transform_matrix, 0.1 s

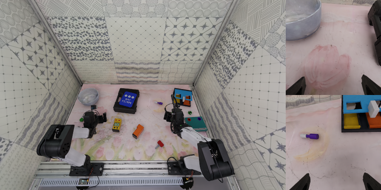R 348 -275 82, 79 -7 -61, -17 -98 -10, 88. L 372 302 41, 85 2 -53, 5 -100 4, 93. Camera -106 -40 878, 63 -1 -78, -1 -100 1
right matrix: 0.589 -0.168 0.790 0.348 -0.185 -0.980 -0.071 -0.275 0.786 -0.104 -0.609 0.082; gripper: 0.088
left matrix: 0.530 0.049 0.846 0.372 0.060 -0.998 0.020 0.302 0.846 0.041 -0.532 0.041; gripper: 0.093

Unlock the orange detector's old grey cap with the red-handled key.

right matrix: 0.714 -0.339 0.612 0.307 -0.346 -0.931 -0.113 -0.267 0.608 -0.132 -0.783 0.072; gripper: 0.087
